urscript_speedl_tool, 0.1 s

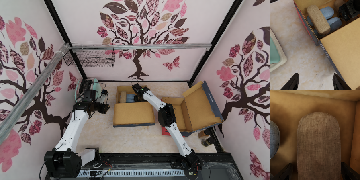R 58 864 593, 5 93 37, 99 -10 14, 79. L -216 684 421, 29 79 54, 89 -1 -46, 54. Camera 887, 0 77 64, 100 0 0

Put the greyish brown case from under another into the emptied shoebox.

speedl(in_tool([0.000, 0.000, 0.000, 0.00, 0.00, 0.00]), a=5) # right
rq_move(58) # right
speedl(in_tool([0.000, 0.000, 0.000, 0.00, 0.00, 0.00]), a=5) # left
rq_move(106) # left
